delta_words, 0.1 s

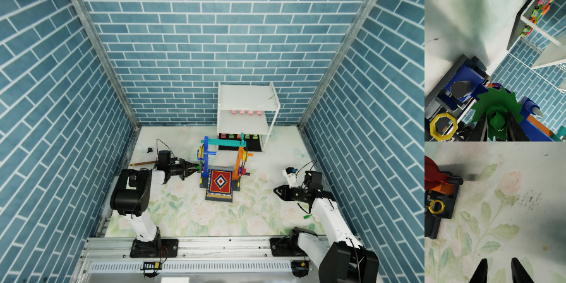R 324 811 352, -44 76 48, 89 41 17, 28. L -79 807 480, 89 33 33, 6 -77 64, 22. Camera 892, 0 78 63, 100 0 0

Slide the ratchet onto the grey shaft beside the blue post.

R right 25 down 3 near 17 tipnear 7 cw 13 tipright 1 close 1 L right 0 tipaway 0 close 22
